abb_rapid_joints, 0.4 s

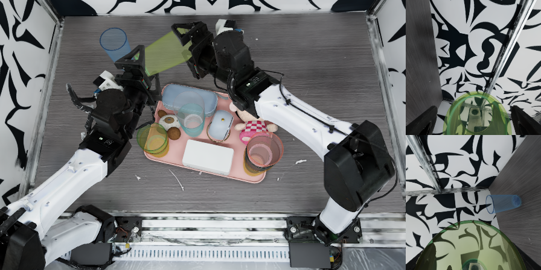R joints 39 107 82 12 -8 87, 442 74 271, 67 70 -23, -14 -18 -97, 82. L joints -26 72 37 29 -12 -102, 388 158 261, 97 -23 -11, 15 17 97, 89. Camera 2 1 873, 31 3 -95, 0 -100 -3
T_ROB_R: MoveAbsJ [39.2,107.5,81.6,12.5,-7.5,87.0], vmax, fine, tool0;
T_ROB_R: g_MoveTo 81.8;
T_ROB_L: MoveAbsJ [-25.9,71.8,37.3,29.0,-11.7,-102.5], vmax, fine, tool0;
T_ROB_L: g_MoveTo 89.2;

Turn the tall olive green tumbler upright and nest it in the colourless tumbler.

T_ROB_R: MoveAbsJ [39.0,104.3,79.6,9.6,-7.0,84.8], vmax, fine, tool0;
T_ROB_R: g_MoveTo 75.5;
T_ROB_L: MoveAbsJ [-27.7,59.6,32.8,17.4,-12.7,-101.0], vmax, fine, tool0;
T_ROB_L: g_MoveTo 90.0;
